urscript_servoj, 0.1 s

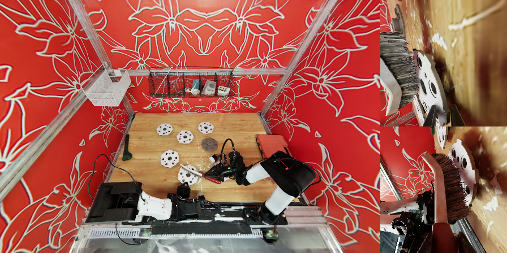R joints 30 103 21 50 -66 68, 177 -24 80, -16 97 -20, -9 -22 -97, 30. L joints -87 86 20 -3 -53 26, 142 93 28, 80 -17 -57, -56 12 -82, 14. Camera -60 64 791, 64 1 -76, 0 -100 -1
servoj([0.5298, 1.8022, 0.3686, 0.8659, -1.1584, 1.1827]) # right
rq_move(171) # right
servoj([-1.5269, 1.5057, 0.3483, -0.0529, -0.9200, 0.4532]) # left
rq_move(216) # left

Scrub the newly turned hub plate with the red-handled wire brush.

servoj([0.4681, 1.7283, 0.3185, 0.7072, -1.2306, 1.0533]) # right
rq_move(255) # right
servoj([-1.5227, 1.5024, 0.3514, -0.0619, -0.9107, 0.4561]) # left
rq_move(226) # left
